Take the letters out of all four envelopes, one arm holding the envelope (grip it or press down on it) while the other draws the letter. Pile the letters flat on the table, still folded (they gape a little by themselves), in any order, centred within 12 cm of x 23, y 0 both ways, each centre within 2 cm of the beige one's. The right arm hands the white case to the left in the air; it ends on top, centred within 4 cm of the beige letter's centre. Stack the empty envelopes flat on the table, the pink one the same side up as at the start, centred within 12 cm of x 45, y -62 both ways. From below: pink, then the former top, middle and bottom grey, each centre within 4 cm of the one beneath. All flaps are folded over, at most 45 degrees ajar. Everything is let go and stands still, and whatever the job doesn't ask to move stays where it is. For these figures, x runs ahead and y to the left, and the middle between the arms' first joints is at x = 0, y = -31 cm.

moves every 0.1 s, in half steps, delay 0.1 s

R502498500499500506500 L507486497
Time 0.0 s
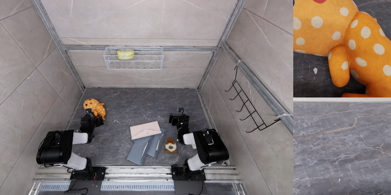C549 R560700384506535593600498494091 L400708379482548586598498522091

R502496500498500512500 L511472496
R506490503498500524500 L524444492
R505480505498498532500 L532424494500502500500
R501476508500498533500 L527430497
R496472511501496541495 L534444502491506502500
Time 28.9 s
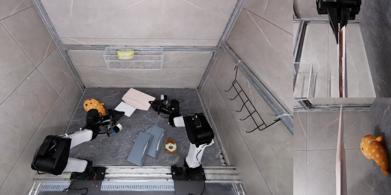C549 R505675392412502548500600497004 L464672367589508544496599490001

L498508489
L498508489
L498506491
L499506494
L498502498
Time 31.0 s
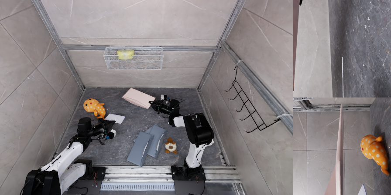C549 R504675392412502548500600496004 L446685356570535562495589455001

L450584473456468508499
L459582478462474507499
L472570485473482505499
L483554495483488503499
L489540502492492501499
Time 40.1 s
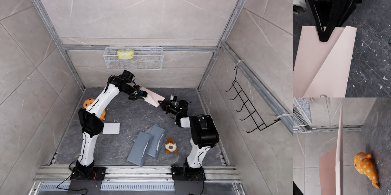C549 R526678397422507562504600493004 L498662388569572508467541415008

R583528493494512491496 L515482452486468512505
R581530491491512492496 L511488453483468513500
R579530490491512492496 L508486455485466514505
R579530490491512492496 L506486454487464514505
R577530492491510492496 L503488450487464516500
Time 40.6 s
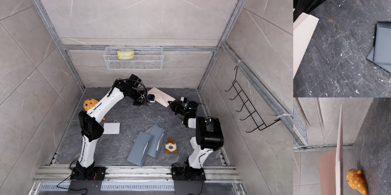C549 R545682399431513571507599489004 L504665377562578506477525406016

R579528490491514492496 L502486443487460516505
R579526492490516490496 L501486439487458516505
R560520493491514492496 L495486450489460514500
R556518492489520492496 L493486448491458515505
R556514496489528492496 L490488443491452515505
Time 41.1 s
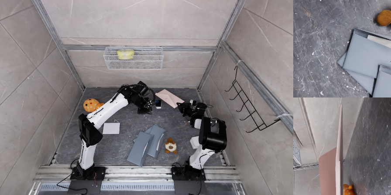C549 R559686399440519577509598482004 L508667364553585505491512401022

R545510496491526492496 L486488457495460513500
R552514495489532492496 L487484451496458511506
R556526492485536493496 L485484448498452512506
R547528490485530495496 L481486462500458510500
R550526491485532493496 L482484454502454511506
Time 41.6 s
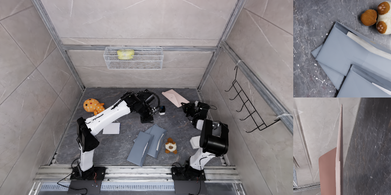C549 R569686399455525586509597476004 L509669350543590507512502401031

R552524493485534493496 L479484449504450511506
R542522492487528495496 L476484465504456509500
R534522490489524496496 L473482458507454507506
R528522489488522498496 L470484456509448506506
R521518488490516500496 L467484471509456506500
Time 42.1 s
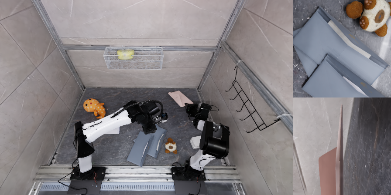C549 R577689399471532590509595469004 L508671336533594512536500407041

R512514488494510501496 L468480464512452502506
R506512489494506501496 L466480461514446501506
R504512489496504501496 L456484453518438501508
R504512489496504501496 L455480447521436498506
R504510491 L449480454524434492509
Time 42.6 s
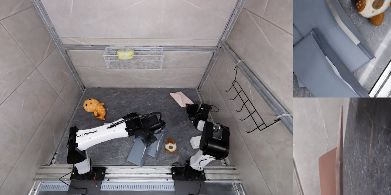C549 R578689399474533591508594467004 L505673322526595519555502417050

R501508492 L445478466525432488506
R501502494 L455476492525446488500
R501500496 L460472499525450484506
L461474503525452484506
L459476501525456484500
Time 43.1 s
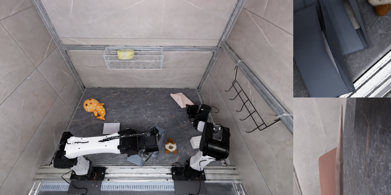C549 R578690398475534591507594466004 L498673310521592532577504436061

L465472500526462482506
L466472506523466484505
L469472513523470486500
L471472515523474486500
L473474515523476488500
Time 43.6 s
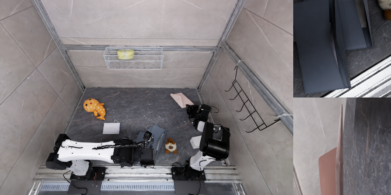C549 R578690398475535590507594466004 L494673304521589540587502451067

L476474520520482491500
L478474520520482491500
L476474518520484489500
L477474516520486491500
L480472519518490493500
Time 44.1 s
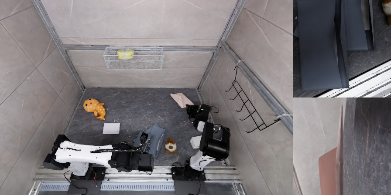C549 R578690398475535590507594466004 L493673302521587545591499459067

L483472525518490493500
L485474528517494495500
L485474526517496497500
L487474526517496497500
L487474524517496497500
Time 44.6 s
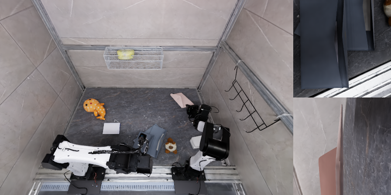C549 R578690398475535590507594466004 L492673302522586547592497462067

L488478522514496499500
L491484517512498500500
L496492511508498501500
L499496506
hold
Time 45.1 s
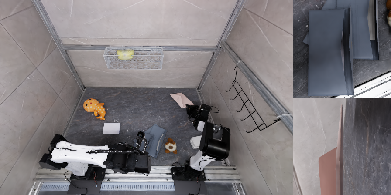C549 R578690398475535590507594466004 L490670305521582553593499463067

hold
hold
L504500499
L504500499
L504500499
L504500499
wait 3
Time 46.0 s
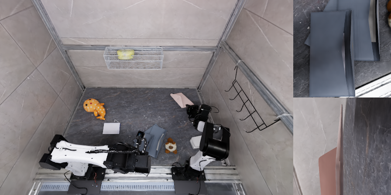C549 R578690398475535590507594466004 L490669305522582553593499463067

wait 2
R500510500 L506516503
R500520500 L507528507
R500536502 L511556516500500502494
R501546504 L514582525499500504494
R503540507 L516580523
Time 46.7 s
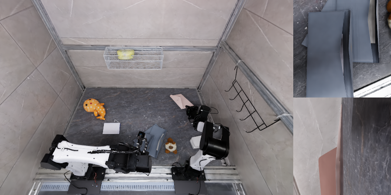C549 R578695397475537590506593464004 L491675307520582553593500464062

R503532507 L522580522498502500493
R502524509509500498496 L526580523498502498493
R502528509509500498496 L526588527
R502526509507500497496 L527592529500502498494
R502518509507500497496 L529592528498504498494
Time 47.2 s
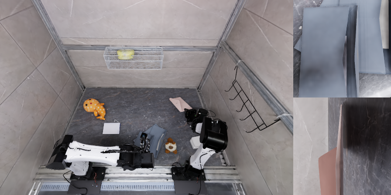C549 R578703397475536590507593464004 L494691313518582554594502466053

R501518504 L530580526
R502516502 L529578530
R500512502 L527576531
R500512500 L518556524
R500512500 L516550521
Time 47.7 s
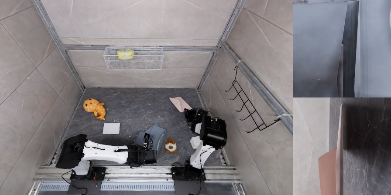C549 R578704398475535591507594466004 L498706319517583553594502466050

R500510500 L516544521
R500510500 L511540518
R500510500500500502540 L503538515
R500510498498500502540 L502532509
R500510500492500499538 L501524506
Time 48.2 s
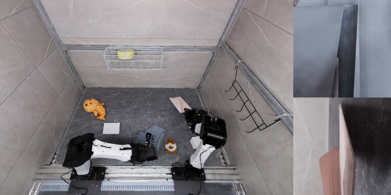C549 R578705398475535590507594466029 L500710322520582554594500466050

R499504504489500496512 L495522503
R501510506477500492506 L500516498499502504460
R500508510472500489500 L503514492499502504460
R502496513478498488500 L505514493499502504468
R495496507477498490500 L509504494500500502488
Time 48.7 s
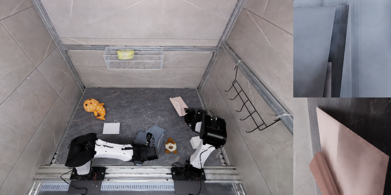C549 R580711398478548585508588453054 L501713323519582553594501465001

R491502502476496489500 L513498494
R491504504474496489500 L516498493
R493498507476496489500 L507502493
R493496505476496489500 L501504494
R491494502483496493500 L497504495
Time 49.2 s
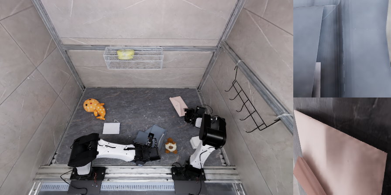C549 R580714398480562576512578439054 L504712322520582553594500465000

R492492501489496494500 L496504497
R492490501495498495500 L498504498
R493484505 L498504498
R492478509
R492478509
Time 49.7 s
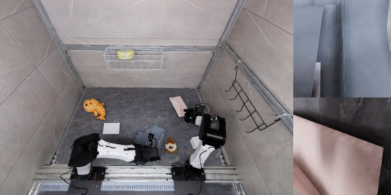C549 R579716397480567572513574434054 L504712322519583553594500465000

R492478509
R497480508
R501482506
R501490504
R502496502
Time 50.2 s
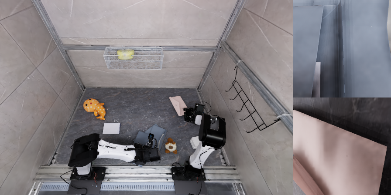C549 R578713398480566572515575435054 L504712322519583553594501465000

hold
hold
R504500491 L496486501504504501500
R506500481 L493474503508506503500
R511490463 L487444506515514507500
R512488445 L482416509523520508500
